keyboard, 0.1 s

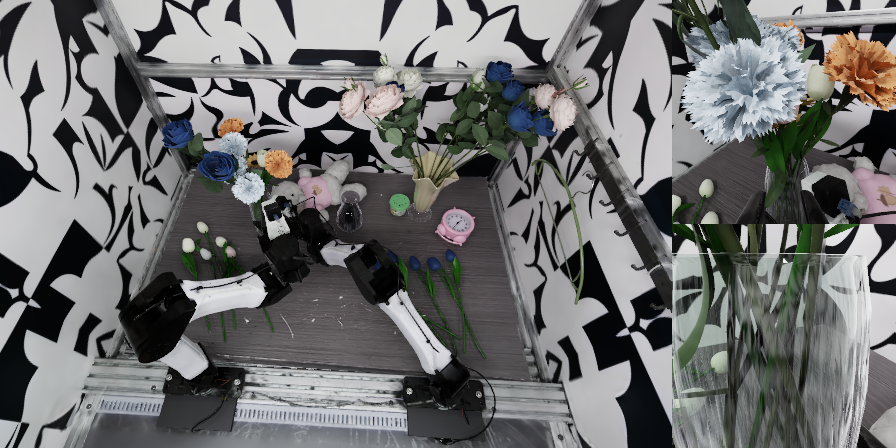R -222 901 656, -88 2 47, 47 0 88, 81. L -170 724 531, -44 -1 90, 90 0 44, 18. Camera 997, 0 83 57, 100 0 0

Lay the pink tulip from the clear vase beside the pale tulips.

R> x8 L> d5 r2 w11 i1 q1 j2 z28
